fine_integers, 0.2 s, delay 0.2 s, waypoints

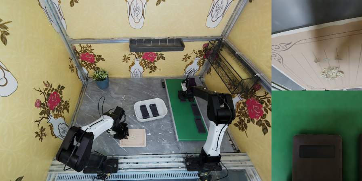R 495 -306 46, 48 -1 -88, -2 -100 0, 61. L 168 155 48, -12 -40 -91, 96 -28 -1, 19. Camera -119 85 871, 64 0 -77, -2 -100 -2
49504,-30564,4636,30349,-224,7804,6074,16756,15466,4784,22741,17133,-5041,1901

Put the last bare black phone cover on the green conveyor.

48521,-29548,9636,30331,-346,7806,6168,16855,15423,4857,22678,17144,-5063,2014
